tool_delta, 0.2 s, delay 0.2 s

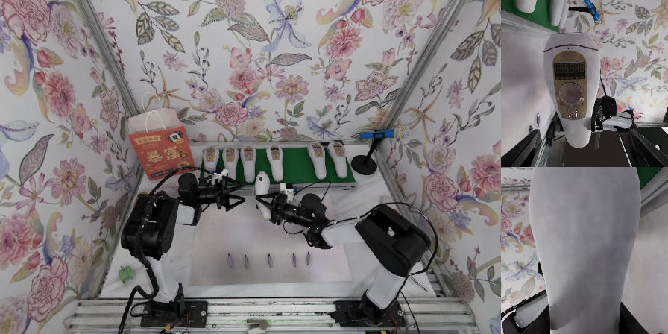R 27 720 446, -91 6 41, 4 100 -7, 50. L -38 707 479, 99 0 11, 0 -100 3, 82. Camera 875, -1 76 64, 100 1 0

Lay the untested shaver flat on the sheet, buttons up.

R496495497504499497484 L497500501500498501501
